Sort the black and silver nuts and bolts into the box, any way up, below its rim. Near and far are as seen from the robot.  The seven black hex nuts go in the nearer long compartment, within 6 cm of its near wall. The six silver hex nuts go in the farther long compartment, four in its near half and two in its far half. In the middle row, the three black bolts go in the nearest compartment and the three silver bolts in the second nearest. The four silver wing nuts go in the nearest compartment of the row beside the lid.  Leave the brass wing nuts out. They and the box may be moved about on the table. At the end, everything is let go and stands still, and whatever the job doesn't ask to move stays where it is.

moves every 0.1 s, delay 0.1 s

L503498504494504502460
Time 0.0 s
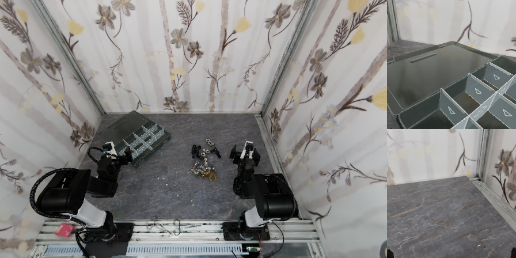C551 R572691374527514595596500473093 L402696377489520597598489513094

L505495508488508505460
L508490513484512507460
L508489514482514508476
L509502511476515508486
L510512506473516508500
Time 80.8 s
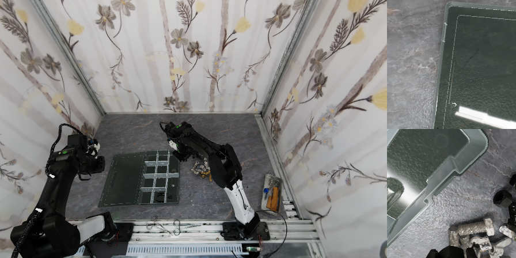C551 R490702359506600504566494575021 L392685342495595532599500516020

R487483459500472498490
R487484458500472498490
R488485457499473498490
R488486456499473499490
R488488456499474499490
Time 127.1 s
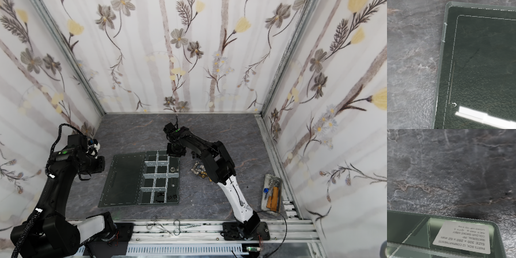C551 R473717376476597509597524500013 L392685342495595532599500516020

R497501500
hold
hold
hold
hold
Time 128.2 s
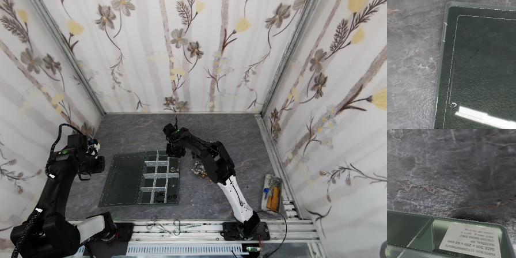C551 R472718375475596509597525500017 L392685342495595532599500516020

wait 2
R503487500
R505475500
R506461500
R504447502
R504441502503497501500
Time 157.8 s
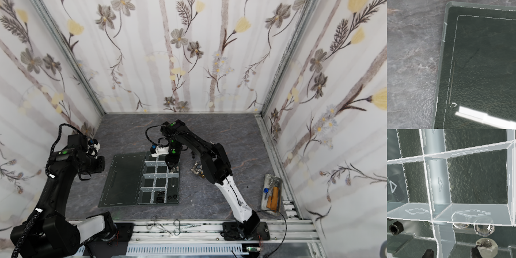C551 R473701352476591468511536593028 L392685342495595532599500516020

R537483511499523487500
R536482512501524487500
R534482511503525488500
R532483511504525488500
R531485513505526489500
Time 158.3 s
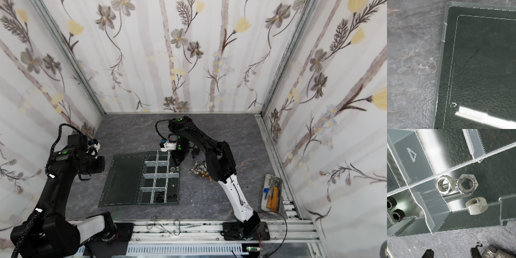C551 R485700355482593468542536583028 L392685342495595532599500516020

R528487516506526489500
R528488516506526490500
R527489517506526490500
R527489516507527490500
R526489517508527490500
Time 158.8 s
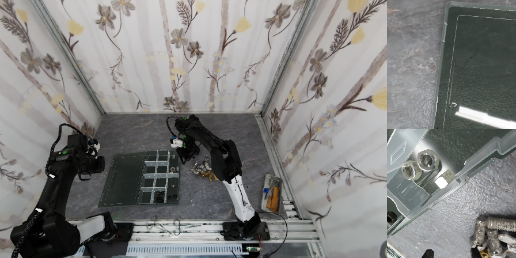C551 R492701358486595473567530568028 L392685342495595532599500516020

R526489516508527490500
R526489517508527491500
R527490517509528491500
R527491517509528491500
R527491517509528491500
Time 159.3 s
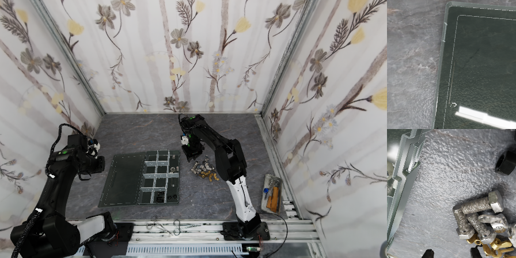C551 R501702361491597478590518540028 L392685342495595532599500516020

R526491518510527492500
R527493518510527492500
R528493518510528492500
R529494519511528492500
R529494520511528492500
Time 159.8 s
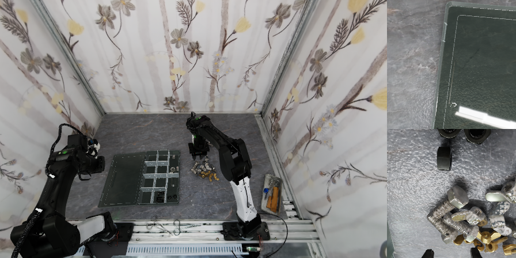C551 R509705364494598484599508509028 L392685342495595532599500516020

R529495520511527493500
R527495520511524494500
R524494517511521494500
R520494515511517495500
R516494514510513496500
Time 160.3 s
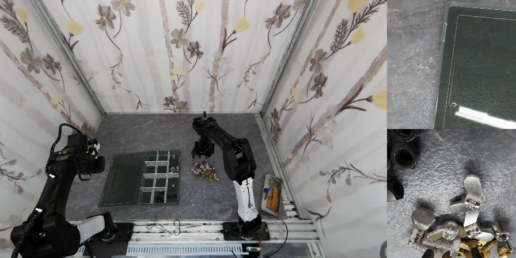C551 R516708367497599488598501482028 L392685342495595532599500516020

R515493514510511496500
R515493514509510496500
R515494513509509496500
R515494512509509496500
R514493511509508497500
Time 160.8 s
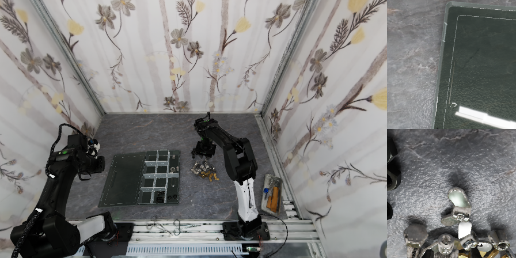C551 R518711368498600491596499472028 L392685342495595532599500516020

R512489511508506497500
R511486511508504497500
R510485511508503497500
R510485510508502498500
R509485510508502498500
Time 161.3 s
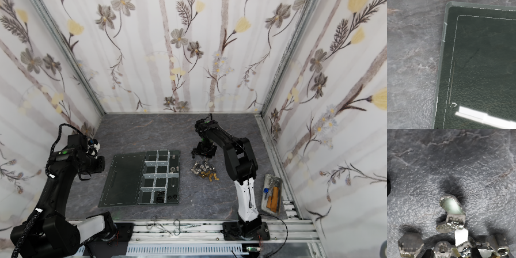C551 R519712369499600492595498468028 L392685342495595532599500516020

R508487508507501498500
R506492505504501498500
R503499501
R502503500
R500503499
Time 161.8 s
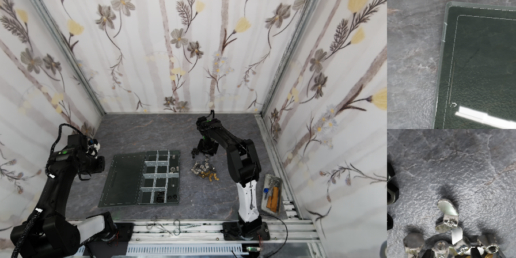C551 R522708371500600499594499466028 L392685342495595532599500516020

R500503499
R500503499
R500503499
R500503499
R500502499
R500502499
R499502499
R499502499
R499502499
R498511498499500500507
R497519497499501500507
R497517498
R495518501
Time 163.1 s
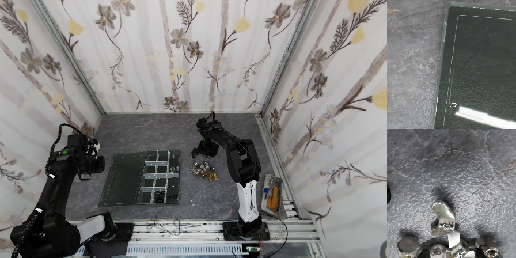C551 R522712370502600497594498465034 L392685342495595532599500516020

R494517503
R495519502
R496515501
R496512502
R496510502
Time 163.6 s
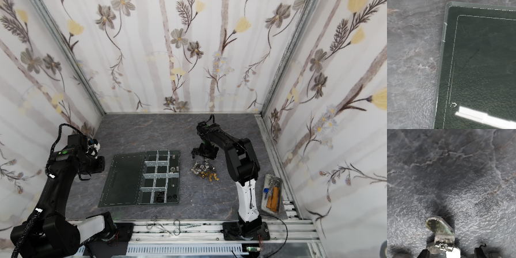C551 R522717370501600498594498465034 L392685342495595532599500516020

R496511501
R496513500
R496514500
R496512501
R497509501
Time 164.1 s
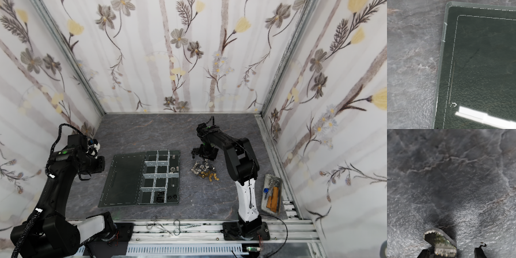C551 R522720370501600498593498465034 L392685342495595532599500516020

R497506501
R497504500
R497504499
R497504499
R497503499
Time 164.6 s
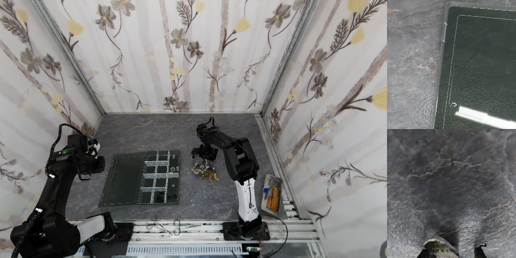C551 R522721371501600499593499465034 L392685342495595532599500516020

R498503499
R498501499
R498500499
R498499499
R498499499
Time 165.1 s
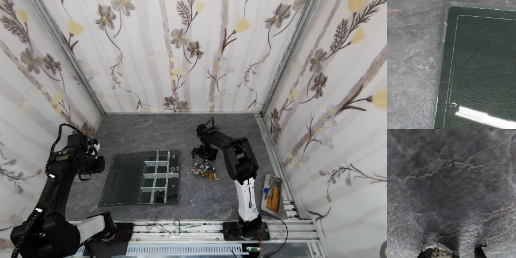C551 R522722371501600498594498465034 L392685342495595532599500516020

hold
hold
hold
hold
R500500500500500500465
R500499500500500500465
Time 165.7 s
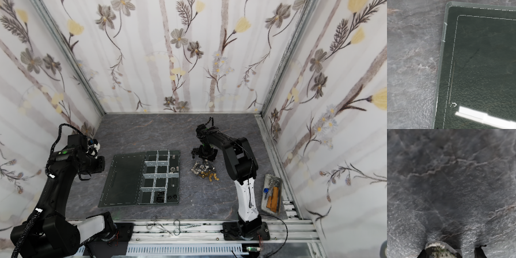C551 R521722371501600498594499465019 L392685342495595532599500516020

R500499500500500500481
R500499500500500500481
R500500500500500500481
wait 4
R500488500
R500477500
R493466496
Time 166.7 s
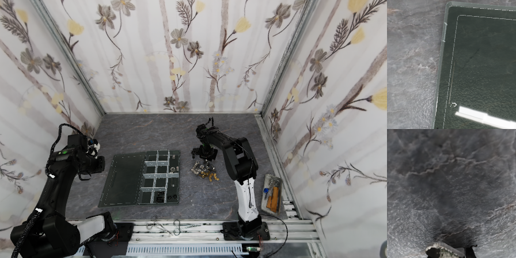C551 R522721370501600496594497465019 L392685342495595532599500516020

R486457494502499501490
R477456487503498502490
R473456482504497502490
R470460480504497503490
R469464480504497503490
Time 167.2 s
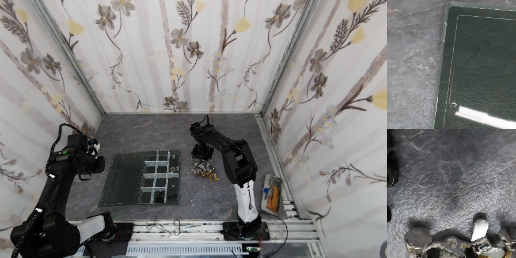C551 R513711364502600496595497469019 L392685342495595532599500516020

R469468480504498503490
R468470480505498503490
R467471480505497504490
R466472480505497504490
R466473481506497504490
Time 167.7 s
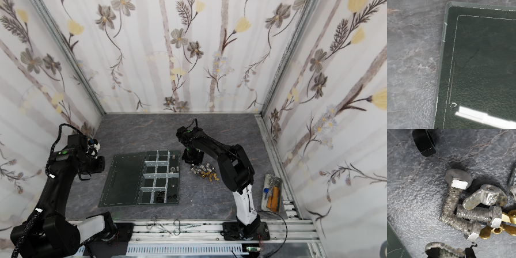C551 R499706354501600497597498476019 L392685342495595532599500516020

R466474481506497505490
R466475481506497505490
R466475481506496505490
R465476482506496505490
R465478482506496505490
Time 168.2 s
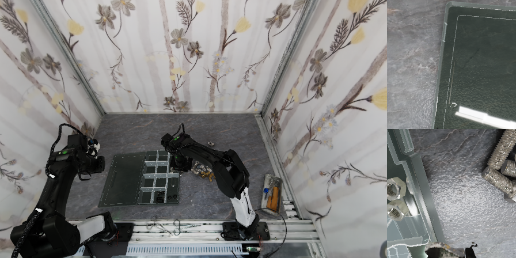C551 R485702344499600500599501485019 L392685342495595532599500516020

R466482481505497504490
R467486482505497503490
R467490482504497502490
R466494482504497501490
R467497482504497500490
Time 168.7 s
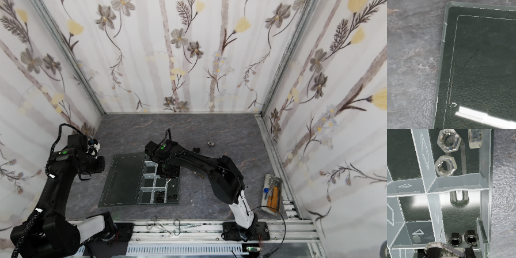C551 R470698334494600503600506493020 L392685342495595532599500516020

R467498483504497500490
R467498483505497500490
R467498484505497501490
R468500483505498501490
R467501483505498501490
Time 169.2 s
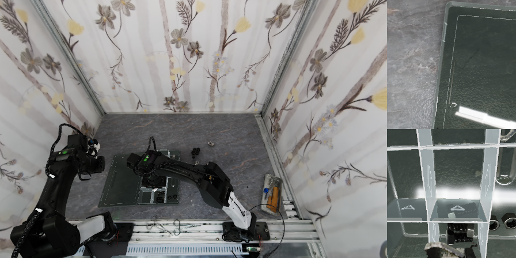C551 R456699323493600504600507500020 L392685342495595532599500516020

R470503486504499500490
R472505488504499500490
R481506493504501500490
R487507497504501500490
R493508502504502500490
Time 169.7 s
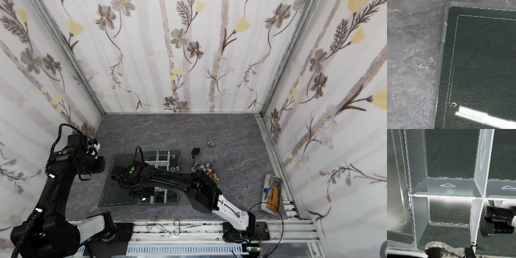C551 R446702316492600505600508504020 L392685342495595532599500516020

R494508506504502501490
R496510508504501501490
R498514508503501501490
R498520507503501500490
R497520508503501501490
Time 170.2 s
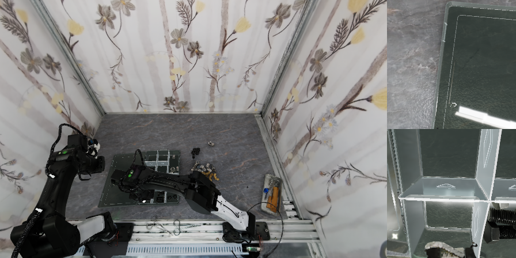C551 R446707315494600505600506503020 L392685342495595532599500516020

R495514508504501502490
R495514507503500502490
R494512508503500502490
R494512507503500502490
R495513507503500501490
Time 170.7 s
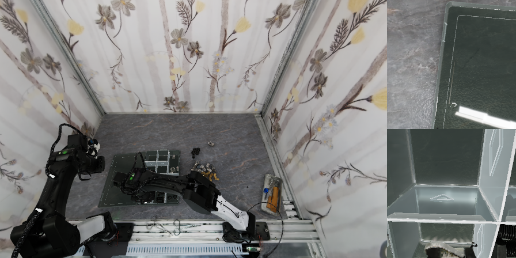C551 R445713315493600506600507502019 L392685342495595532599500516020

R497513507
R497514506
R497513506
R497510507
R498508506
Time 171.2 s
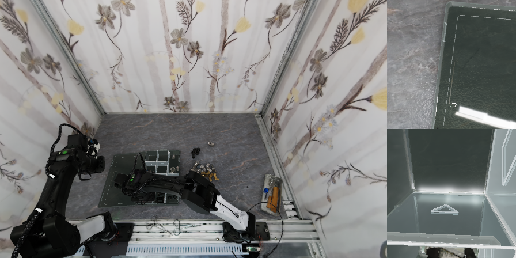C551 R444716316493600506600507502019 L392685342495595532599500516020

R499506506
R499505506
R500504506
R500504506
R500503505
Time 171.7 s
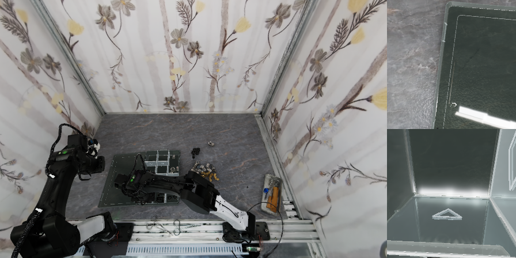C551 R444717316492599507600507502019 L392685342495595532599500516020

R500503504
R501501503
R501501502
hold
hold
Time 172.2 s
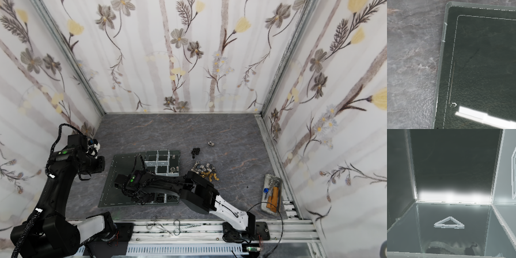C551 R444718317492599508600507502019 L392685342495595532599500516020

hold
R501500500500500500514
R501500500500500500506
hold
R504500499
R502499499
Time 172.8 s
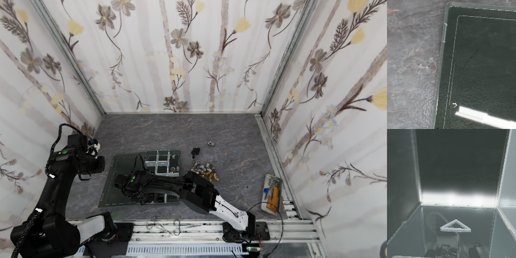C551 R443718317491599509600509502025 L392685342495595532599500516020

R502499499
R502499499
R505487498
R507476498
R508462497
R507449498
R507443502
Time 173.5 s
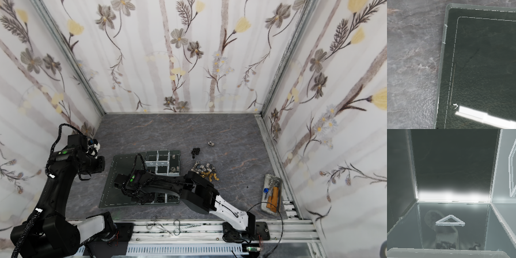C551 R445715317496600508600504502025 L392685342495595532599500516020

R506442506500500504500
R514451514501498504500
R521458524501498504500
R527466530500497504500
R529473532500496504500
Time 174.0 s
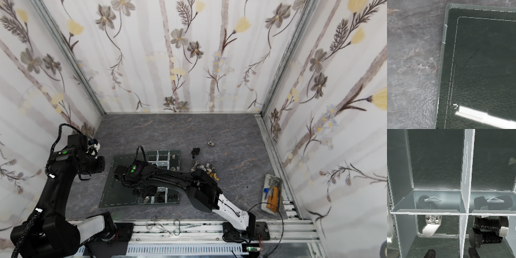C551 R451703321497600507600502504025 L392685342495595532599500516020

R528479530500494504500
R525481527500493505500
R521481527500492506500
R519481528500491508500
R519481530501491508500
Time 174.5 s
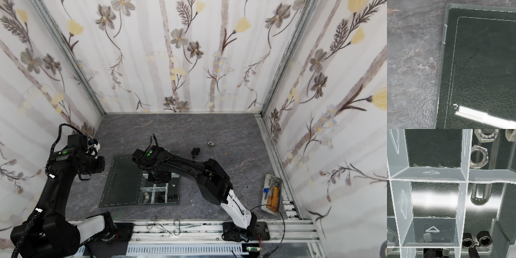C551 R467701334502600505600498509025 L392685342495595532599500516020

R520483530501491508500
R519483530501491508500
R519484530501491508500
R519485530501490507500
R519486530501490507500
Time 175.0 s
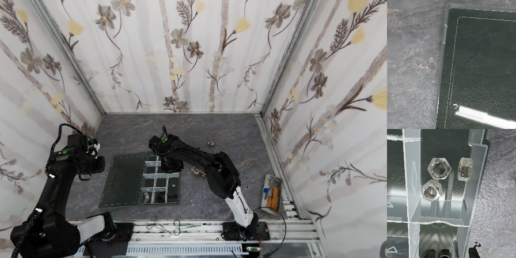C551 R481701346503600503599497516025 L392685342495595532599500516020

R520486530502490507500
R521487529502490507500
R521487529502490507500
R520486531502490507500
R520487531502490507500
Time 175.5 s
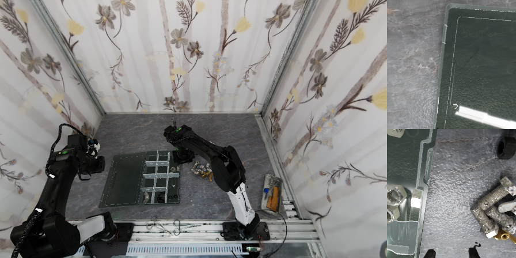C551 R494702358503600500597497524025 L392685342495595532599500516020

R520488532502489506500
R520489532502489506500
R519491533502490505500
R520497534501490504500
R521501533500490504500
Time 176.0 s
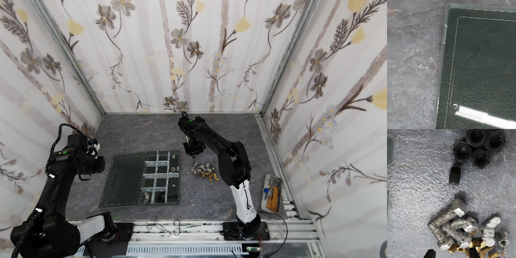C551 R506700369502600501594498533025 L392685342495595532599500516020

R522503533500490504500
R522502533500491504500
R521501534501491504500
R521501534501491504500
R521502533501492503500
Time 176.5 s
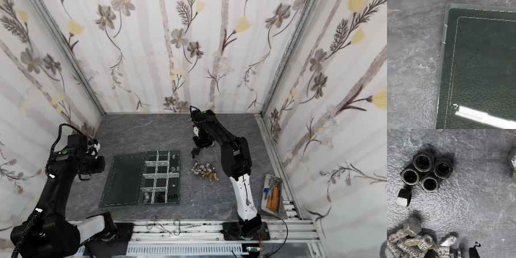C551 R518703380503600499592498540025 L392685342495595532599500516020

R521503531501492503500
R512501522501494504500
R511501519501494503500
R508501518501495503500
R508501520502496504500
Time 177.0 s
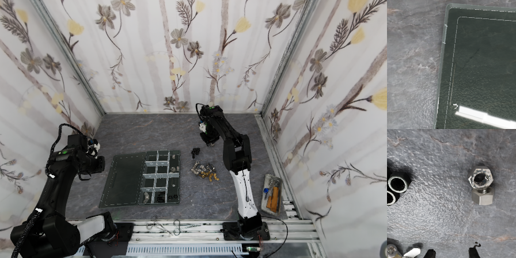C551 R527705389503600497588498547025 L392685342495595532599500516020

R506501517502498503500
R505502514502498503500
R502502513502498503500
R502502513502498503500
R502502514503499503500
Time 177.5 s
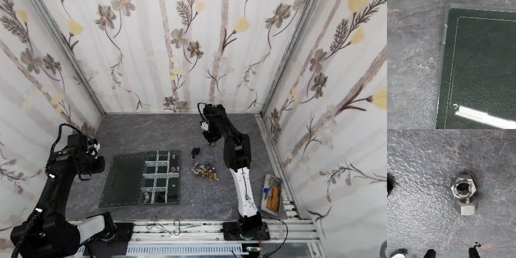C551 R531707392504600496587499550025 L392685342495595532599500516020

R503502513503499503500
R503502513503499503500
R502502514503499503500
R500502514503500503500
R498500512503500503500
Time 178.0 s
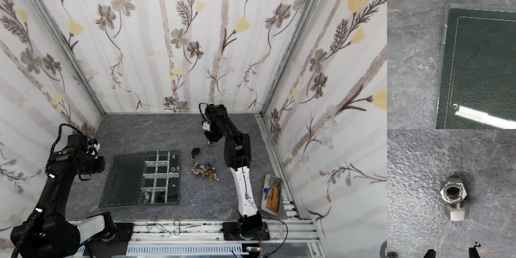C551 R533709394504600496586499551025 L392685342495595532599500516020

R497498509503500503500
R497496508503500503500
R497496508503501503500
R497496508503501503500
R497497507503501503500
